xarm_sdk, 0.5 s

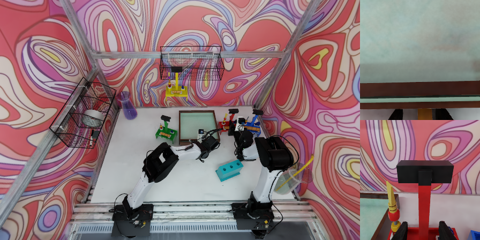R 483 -288 136, 100 5 0, 5 -100 0, 34. L 368 -61 32, 68 2 -74, -1 -100 -3, 33. Camera -122 58 885, 64 0 -77, -1 -100 -1
right.set_servo_cartesian([482.6, -287.6, 135.5, 41.0, -89.9, 142.0])
right.set_gripper_position(313)
left.set_servo_cartesian([368.2, -61.3, 31.7, -177.4, -42.6, -2.4])
left.set_gripper_position(304)

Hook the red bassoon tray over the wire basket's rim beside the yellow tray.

right.set_servo_cartesian([482.5, -287.4, 135.5, 29.1, -89.9, 153.7])
right.set_gripper_position(314)
left.set_servo_cartesian([383.1, -66.4, 39.6, -180.1, -44.7, -0.3])
left.set_gripper_position(308)
